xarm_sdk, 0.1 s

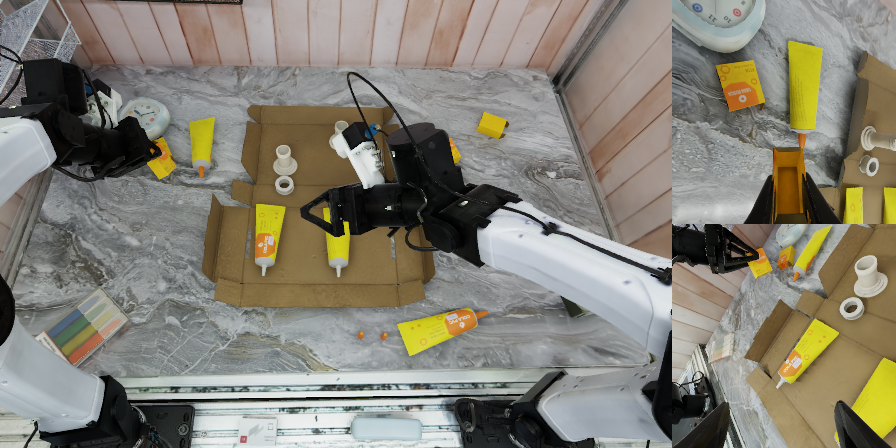R 299 6 163, 27 80 -54, 54 -58 -61, 75. L 436 310 109, 49 -26 -83, 22 -88 41, 20. Camera -5 8 702, 45 -3 -89, -2 -100 3
right.set_servo_cartesian([298.9, 6.1, 162.7, -131.3, -35.8, 8.9])
right.set_gripper_position(682)
left.set_servo_cartesian([435.7, 310.3, 109.1, 153.5, -22.1, 24.8])
left.set_gripper_position(183)

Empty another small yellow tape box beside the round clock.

right.set_servo_cartesian([262.5, -26.4, 141.2, -140.8, -31.1, 27.7])
right.set_gripper_position(690)
left.set_servo_cartesian([468.3, 360.4, 109.1, 160.9, -39.4, 24.0])
left.set_gripper_position(171)
